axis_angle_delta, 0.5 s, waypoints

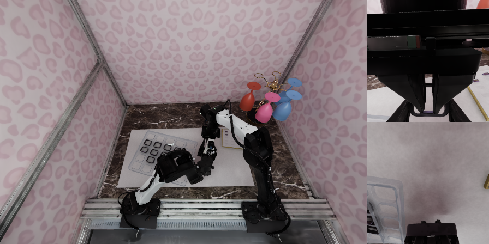R 354 -53 87, -6 11 -99, -13 -99 -10, 12. L 342 -52 88, 99 -13 -3, -14 -98 -13, 47. Camera -117 36 887, 60 6 -79, 4 -100 -5

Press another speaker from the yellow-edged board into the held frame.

right position: -0.5 -0.2 0.7; rotation: -0.80 -0.60 -0.06 0.7; gripper: 2.7
left position: 0.0 -0.1 0.4; rotation: -0.77 -0.63 -0.01 1.0; gripper: 0.3
